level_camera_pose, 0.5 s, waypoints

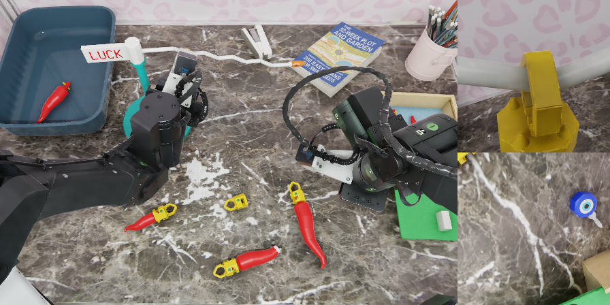R 229 597 249, 11 96 26, 35 -28 89, 35. L -92 548 447, 8 15 99, 95 29 -12, 28. Camera 716, 0 89 46, 100 0 0
R557649312511596526535472589035 L477637362508515599595529488028

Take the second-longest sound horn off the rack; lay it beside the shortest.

R579651331513599507579485559035 L490640364506514599596528490000
